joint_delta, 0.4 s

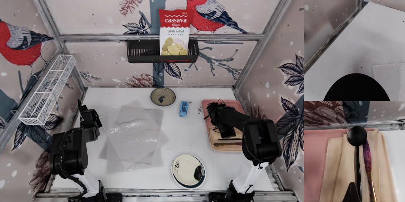R joints 6 107 68 -54 43 100, 321 -387 72, 2 -68 -73, -100 3 -6, 0. L joints 11 98 43 16 -14 -11, 409 427 67, 67 39 -63, 50 -87 -1, 41. Camera -120 63 887, 64 0 -77, -1 -100 0

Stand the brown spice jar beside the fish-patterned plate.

R502492515453501503500 L499464516472496497459
